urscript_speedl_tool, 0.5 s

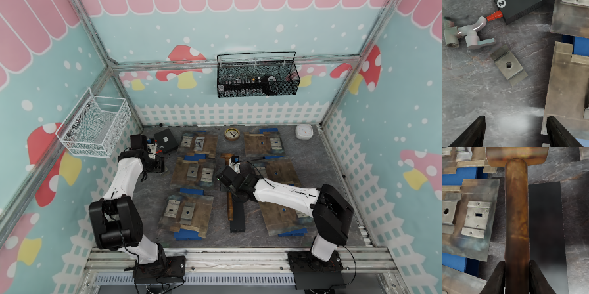R 16 784 404, -21 78 59, 97 23 4, 23. L -320 766 471, -1 91 41, 100 0 4, 67. Camera 906, -2 80 61, 100 2 0

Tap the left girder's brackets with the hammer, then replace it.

speedl(in_tool([-0.016, 0.016, 0.005, -0.07, 0.00, -0.07]), a=5) # right
rq_move(255) # right
speedl(in_tool([0.000, 0.000, 0.000, 0.00, 0.00, 0.00]), a=5) # left
rq_move(74) # left
